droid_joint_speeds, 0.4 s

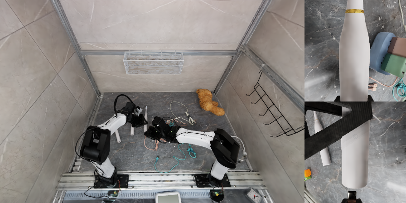R joints 54 101 62 -4 -8 66, 256 98 107, 30 67 -68, -1 -71 -71, 9. L joints -15 96 62 -31 34 -27, 343 109 100, 19 -63 -75, 0 -76 64, 24. Camera -121 67 886, 65 -1 -76, -1 -100 1

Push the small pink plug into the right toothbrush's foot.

[-0.01, 0.01, 0.01, -0.01, -0.01, -0.01, 1.00, 0.00, 0.00, 0.00, 0.00, 0.00, 0.00, 1.00]
